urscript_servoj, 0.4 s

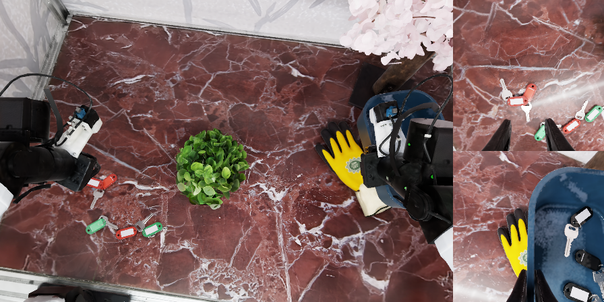R joints 8 86 64 -33 1 -14, 389 -257 159, 58 6 -81, 31 -94 15, 5. L joints 9 80 60 -56 7 24, 286 324 129, 26 -8 -96, -29 -96 0, 34. Camera 158 15 766, 30 4 -95, 14 -99 1
servoj([0.1387, 1.4984, 1.1140, -0.5739, 0.0163, -0.2486]) # right
rq_move(240) # right
servoj([0.1585, 1.3977, 1.0547, -0.9744, 0.1192, 0.4221]) # left
rq_move(157) # left

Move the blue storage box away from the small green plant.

servoj([-0.0172, 1.5219, 1.1183, -0.5736, 0.0087, -0.2755]) # right
rq_move(255) # right
rq_move(156) # left
